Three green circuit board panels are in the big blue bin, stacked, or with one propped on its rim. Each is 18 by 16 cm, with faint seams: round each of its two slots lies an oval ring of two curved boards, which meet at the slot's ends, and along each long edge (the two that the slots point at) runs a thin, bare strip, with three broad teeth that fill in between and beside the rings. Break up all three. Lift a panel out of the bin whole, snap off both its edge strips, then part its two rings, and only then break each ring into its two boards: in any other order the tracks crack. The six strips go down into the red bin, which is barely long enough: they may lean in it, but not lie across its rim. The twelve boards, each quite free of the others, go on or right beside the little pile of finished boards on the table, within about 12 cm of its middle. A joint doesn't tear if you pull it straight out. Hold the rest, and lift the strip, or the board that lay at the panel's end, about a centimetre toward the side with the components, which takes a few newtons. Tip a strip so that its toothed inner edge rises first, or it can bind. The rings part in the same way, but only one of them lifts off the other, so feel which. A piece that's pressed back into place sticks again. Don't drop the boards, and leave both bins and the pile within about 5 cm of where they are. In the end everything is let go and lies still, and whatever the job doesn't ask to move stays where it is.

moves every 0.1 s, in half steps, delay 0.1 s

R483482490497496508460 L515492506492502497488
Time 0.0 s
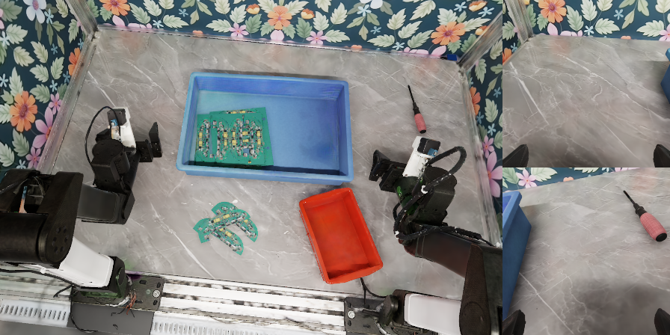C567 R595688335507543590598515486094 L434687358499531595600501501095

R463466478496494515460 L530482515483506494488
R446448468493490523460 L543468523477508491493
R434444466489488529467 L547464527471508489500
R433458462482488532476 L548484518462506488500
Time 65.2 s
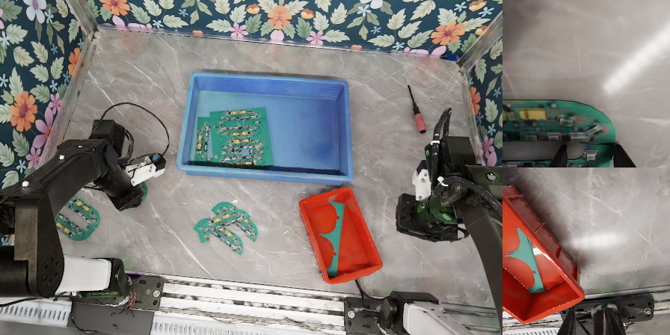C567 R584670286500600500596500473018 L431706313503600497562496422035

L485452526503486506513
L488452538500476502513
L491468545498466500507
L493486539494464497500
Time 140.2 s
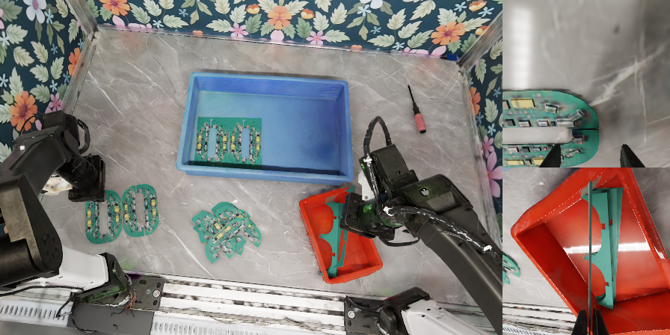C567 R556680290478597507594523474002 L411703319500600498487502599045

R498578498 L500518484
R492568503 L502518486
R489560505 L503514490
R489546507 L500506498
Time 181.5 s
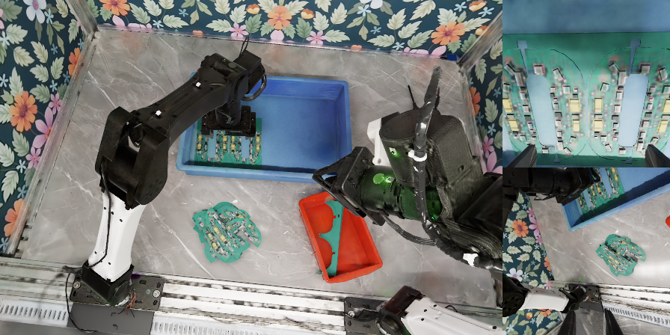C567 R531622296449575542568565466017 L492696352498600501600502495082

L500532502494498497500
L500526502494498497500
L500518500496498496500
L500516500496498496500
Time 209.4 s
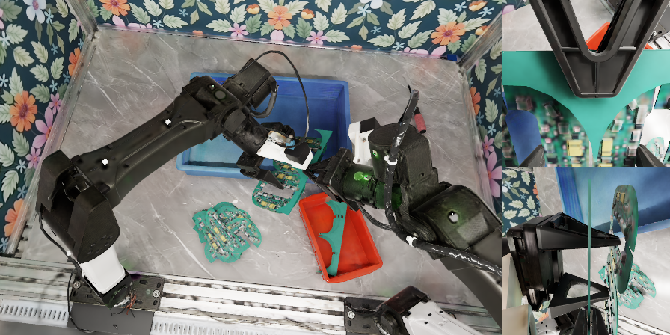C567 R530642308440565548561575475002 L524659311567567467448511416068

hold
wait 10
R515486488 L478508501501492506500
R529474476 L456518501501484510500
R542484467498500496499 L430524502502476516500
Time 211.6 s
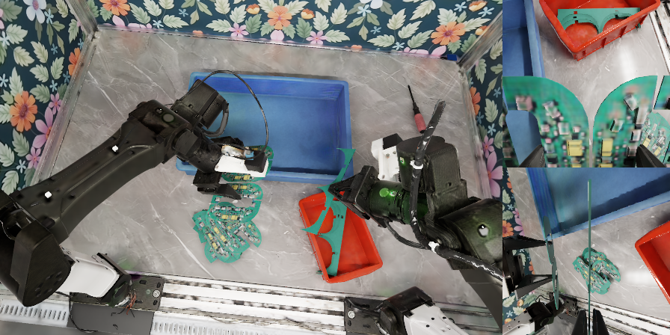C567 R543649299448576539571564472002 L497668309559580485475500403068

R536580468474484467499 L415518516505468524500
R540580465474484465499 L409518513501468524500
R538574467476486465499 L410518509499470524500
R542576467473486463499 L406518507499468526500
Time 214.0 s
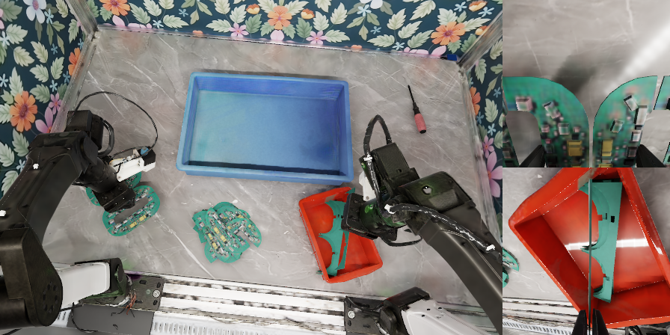C567 R556676289479598505594522474002 L430695312510600501558495419068

R498496504 L478554503499496510500
R498496504 L483544506501498510500
R498496504 L483536506501498508500
R498496504 L483526508501498508500
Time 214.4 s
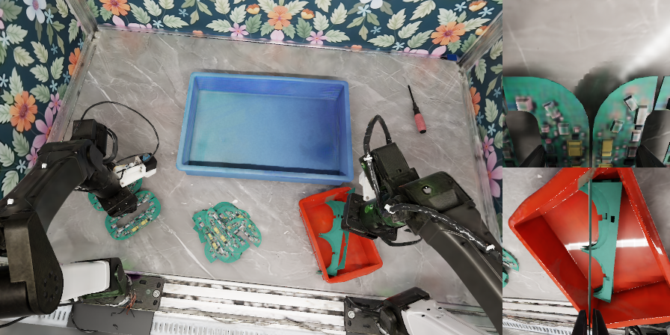C567 R556676289479598505594522474002 L429702312509600500559495419068

R498496504 L485524506499498508500
R498498504 L486522502499498508500
L486520500497498508500
L486516498497498506500
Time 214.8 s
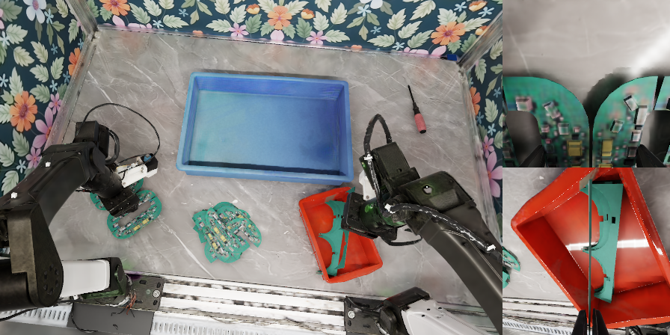C567 R556675289478597505594522474002 L429704313508600502559496420068

L486512498497498506500
L487508495497498506514
L487508493495498507512
L487508493495498507508
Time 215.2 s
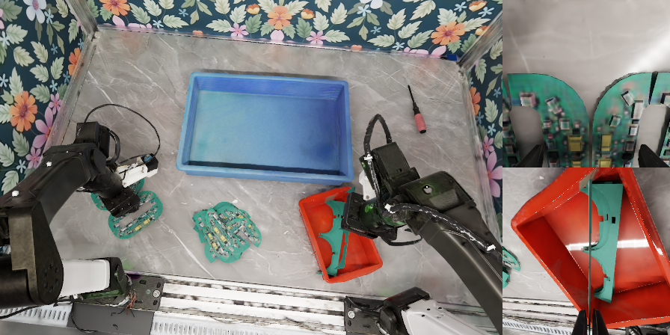C567 R556675289478597505594522474002 L428705313508600502559497420080

L487508493495498507500
L489506493497498506500
L491504495
L494480497
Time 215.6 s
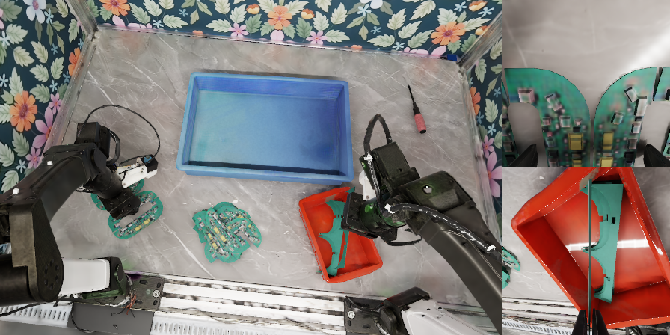C567 R556675290478597505594522474002 L427706313506600501560497420080

L496458498
L502452518498490502464
L511448543500480504464
L519466560500470504480
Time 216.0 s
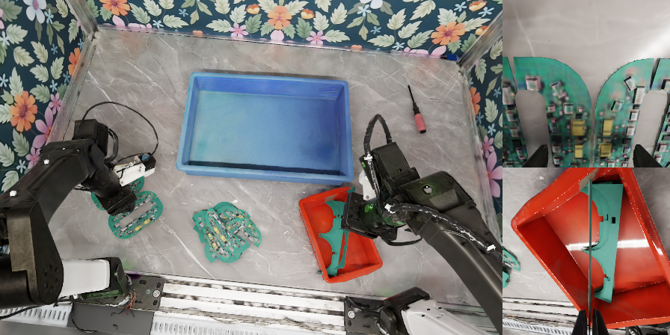C567 R556675290478597506594522474002 L427701315504600501563498423045

L523484558495466505500
L520496546494468503500
L517494540496470504500
L514492537500474504500
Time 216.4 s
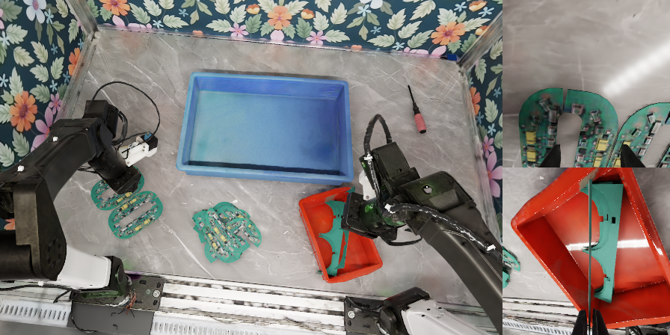C567 R556675290478597506594522474002 L429701323502600499574498433045

L514490535500478504500
L512490531500482502500
L509490523500488502500
L508490515500446500500
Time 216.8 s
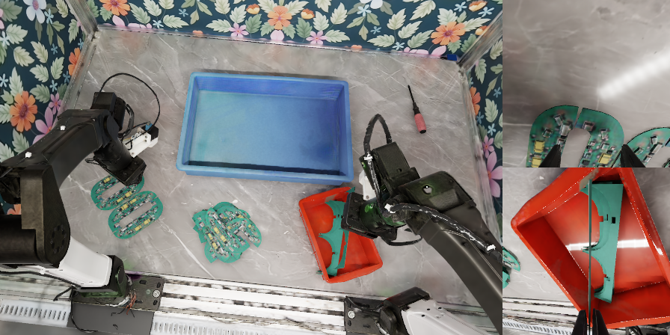C567 R556675290478597505594522474002 L431701327500600499581499441045

L507492509500404500500
L507492507500368500500
L507490507500348500500
L507490509500340500500
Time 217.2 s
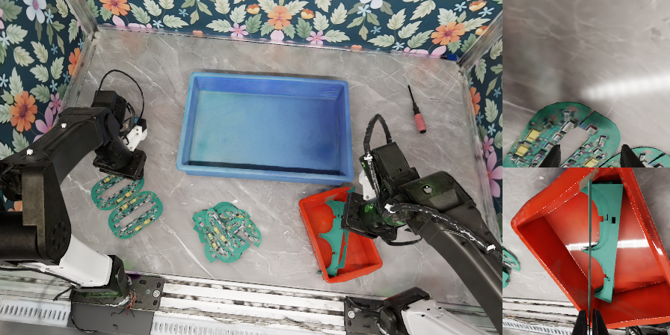C567 R556675290478597505594522474002 L431701328500600498599500489045

L507490509502336500500
L507490509502380500500
L507492507502426500500
L507498507502464500500
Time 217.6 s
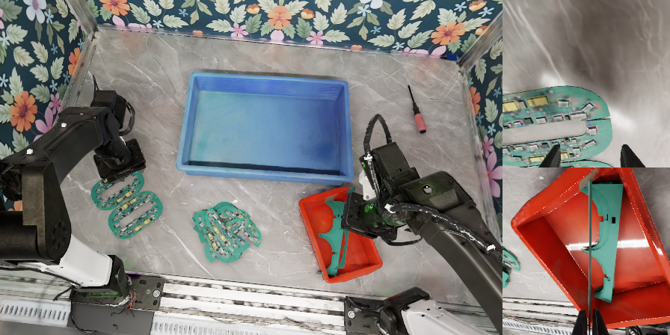C567 R556675290478597505594522474002 L431701329500600498586501551045

L507504507502482500500
L507510507502492500500
L507514505
L506512503
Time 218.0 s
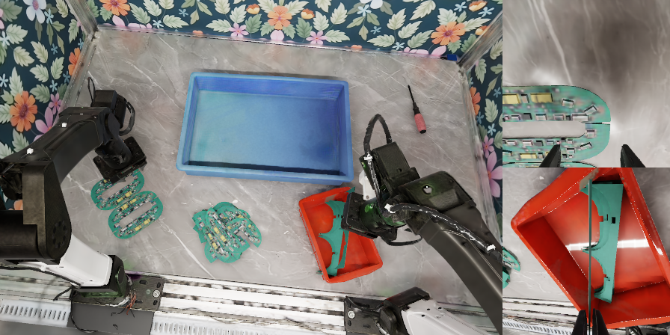C567 R556675290478597505594522474002 L431702330500600499581500558045

L508508501
L506504501
L508502501
L506502499
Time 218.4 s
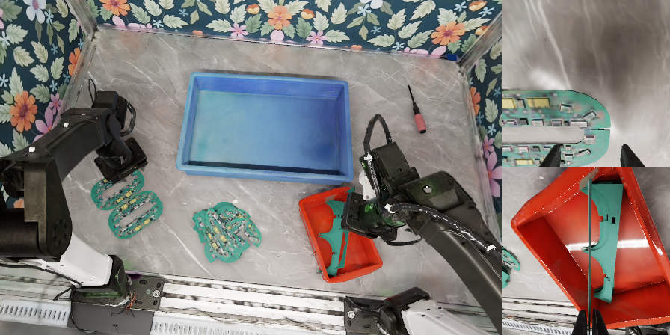C567 R556675290478597505594522474002 L431702330500600499581500558045

L506502499
L506502499
L504502500
hold
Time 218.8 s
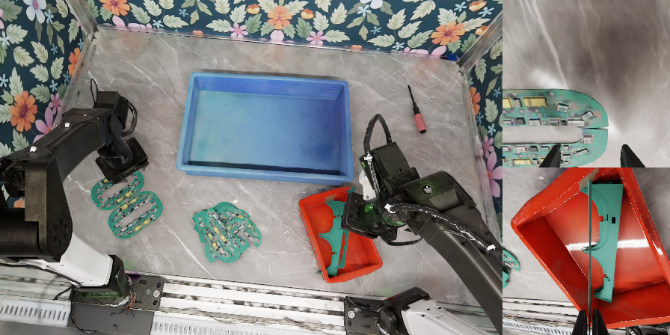C567 R556675290478597505594522474002 L432702330500600499582500558045

hold
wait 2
R500510500 L500508500
R500520502 L498518500500498500500
R500540504502502498499 L498516500
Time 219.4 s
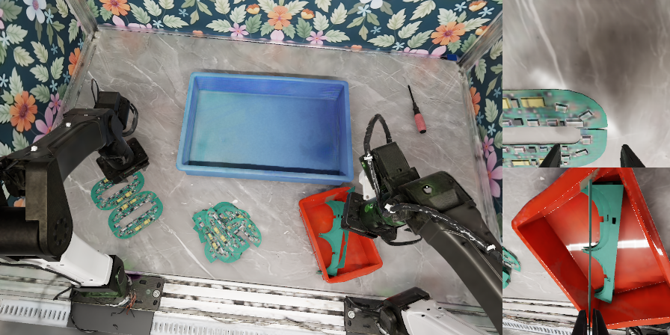C567 R556675290478597506594523474002 L432704330500600499582500558045

R500558500 L498510502
R498570500 L498500504
R496568504 L498498504
R495550507
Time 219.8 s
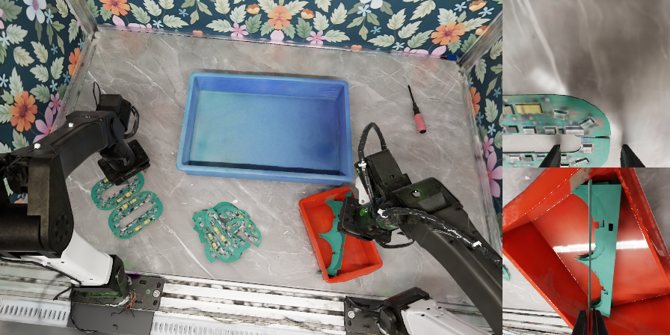C567 R556685289479598505594521473002 L432705330500600499582501558045

R491542511 L498506502
R489536509 L498510502
R493534505 L500512500
R494532503 L500516500
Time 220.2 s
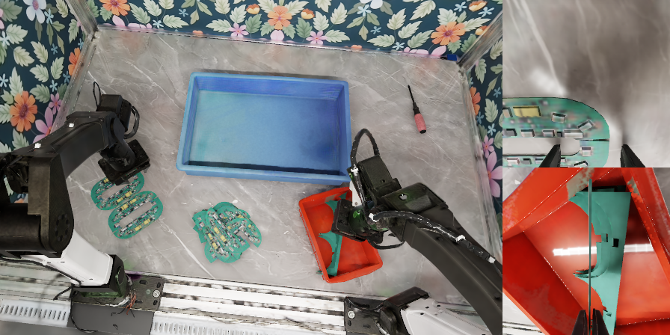C567 R555691291479597506594522473002 L432706330500600499581500558045

R494528501 L500516500
R496522498 L500516498
R500516496 L500516498
R502512498 L500516496
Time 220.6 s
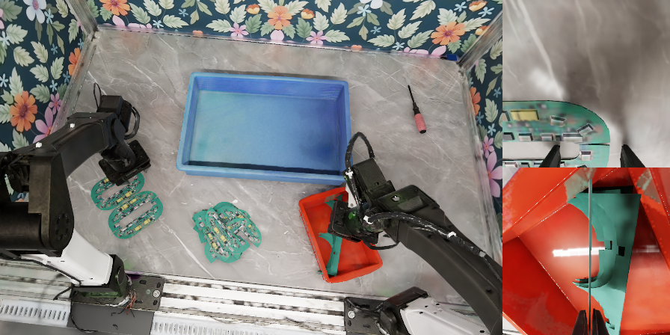C567 R554693291478597507594523473002 L432706330500600499581500558045

R502510496500500498517 L500516496498500500470
R502510496498500498517 L500516496498500500470
R503510494498500498513 L499516494496500500483
R503508494 L499516494496500498494
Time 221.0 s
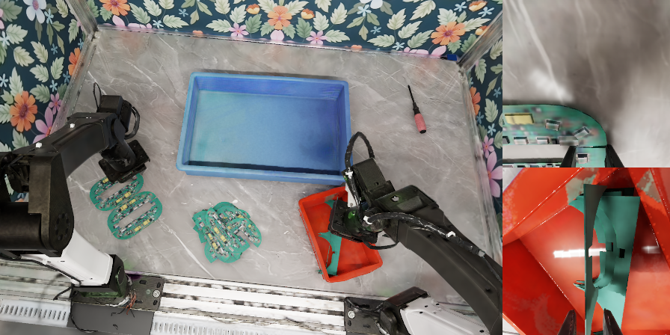C567 R554693292478597507594523473017 L431706330500600500581500558021

R503506494 L499516494496500498494
R502502496 L499516494496500498494
L502510496496500498504
L502504498
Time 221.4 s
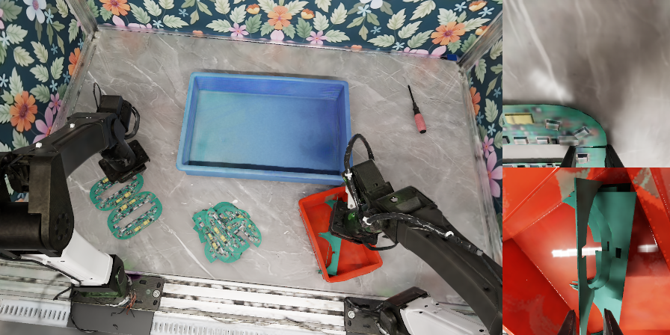C567 R554694291479598506594522473017 L431706330500600500581500558021

L502498498
L502492502
L502490502
L502490502
L500490502
L500490502
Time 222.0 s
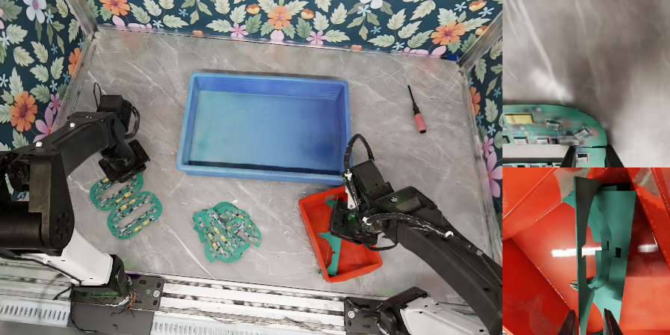C567 R554694291479598506594522473017 L431706330500600499581500558021

L500490502
L502492502
L502492504
L500494504
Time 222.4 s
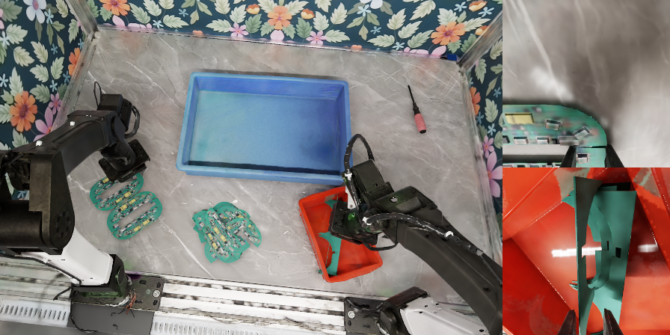C567 R554694291479598506594522473017 L432706330501600498581501558021

L500496504
hold
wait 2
R504488500 L498492500515500510500
R510476497 L498486500526500519500
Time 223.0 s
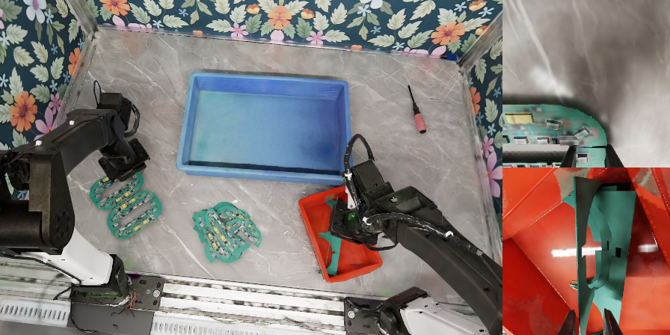C567 R554694291479598506594522473017 L432705330500600498581501558021

R522450495 L498482498538500528500
R531426492 L495476505544498531500
R528432497500498498500 L489482513537496526500
R541440487497496492532 L486484516535494524500
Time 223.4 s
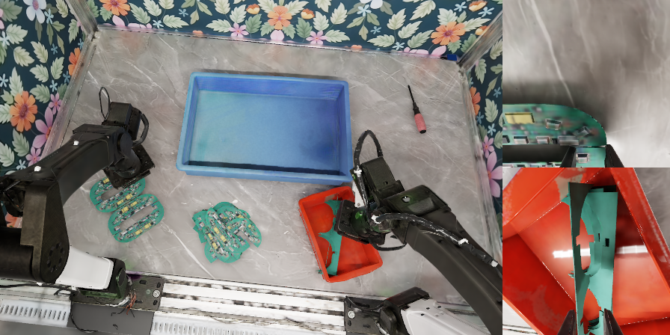C567 R557686291479597510593523472017 L434703328490599514583500556021

R558450477490494487532 L486488514533494524500
R570448478490496483517 L487486512535494526500
R578446479490494481500 L487480512537494526500
R584450476489492477500 L487480512537494526500
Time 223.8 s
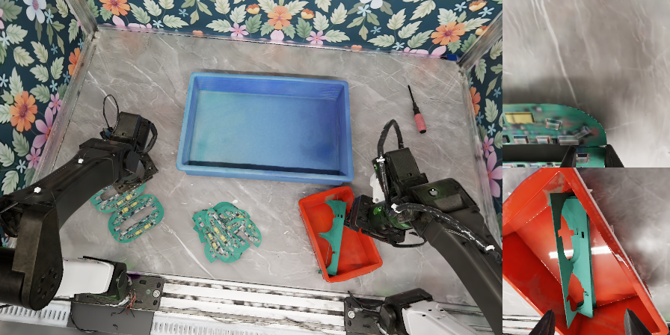C567 R566679290484599507594517470049 L434702328481595525583502556021

R589454473487492475500 L487480512539494526500
R566466476490490481500 L485482512531494521500
R564466476490490481500 L482484518524492515500
R568466476488490481500 L479488525517492510500
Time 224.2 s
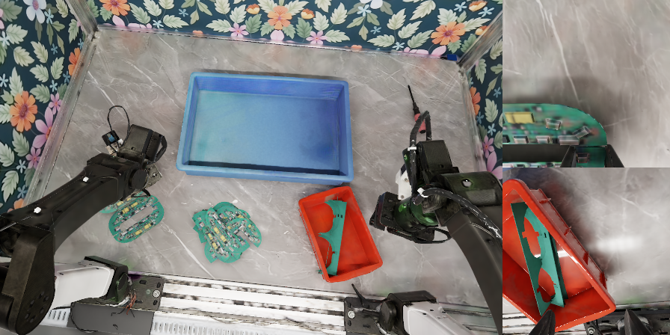C567 R577674288494600504595507470049 L434700328473590535582502556021

R554470484492494485500 L477494527506494501500
R533480488493492491500 L475498529493496493500
R513490488493492495500 L474502535482498486500
R505492491494494499500 L482502536475504479500
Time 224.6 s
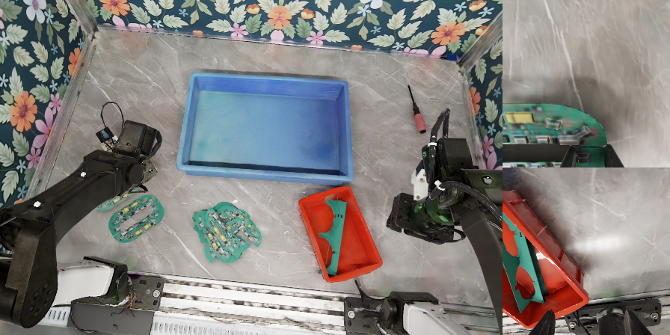C567 R583671287500600502596501471049 L430700332473591532579502561021

R504492496496496498500 L487510528469506475500
R504492498 L490516519466508472500
R504492498 L495524511464510472500
R502496498 L498528504464510470500
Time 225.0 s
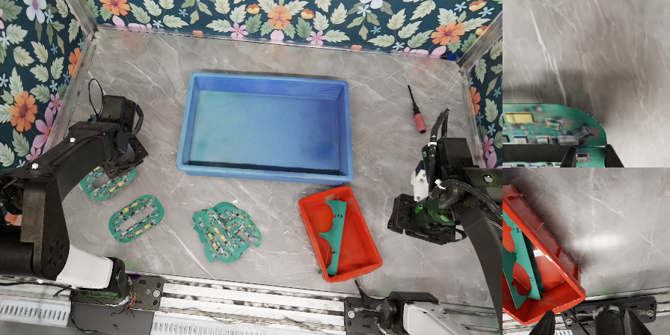C567 R583670286500600501596500473049 L426702338485597517579501561021

L504530498464508472500
L505530495467508474500
L507520491478506482500
L507510487487506489500
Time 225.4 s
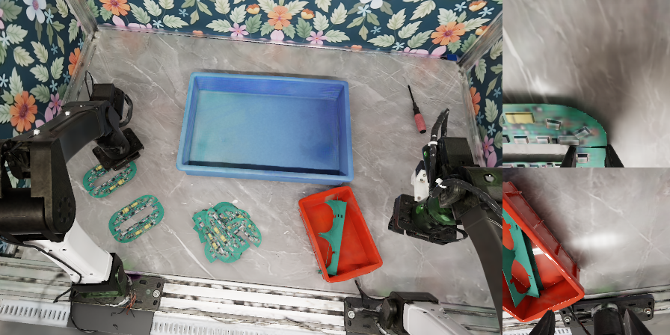C567 R583670286500600500596500473049 L426706339498600501580501560021

L505506487493506495515
L503506490496504496515
L499506494498502498511
L499506494
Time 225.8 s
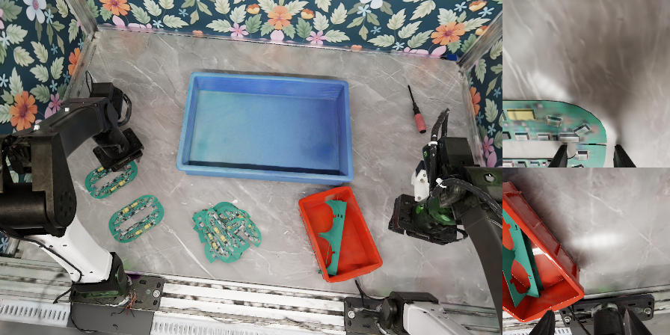C567 R584670286500600500596500473049 L427706338500600499581500559035

L499506494
L497506494
L499482492
L501456490498502500500
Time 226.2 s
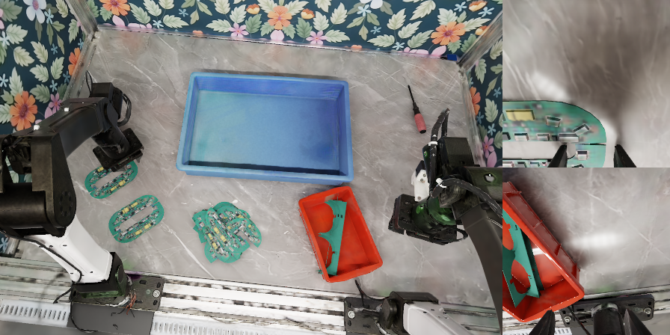C567 R584670286500600500596500473049 L427706338501600499581500559035

L509454461498508500513
L519452439500516500513
L522460431504518500507
L527476420502520500500
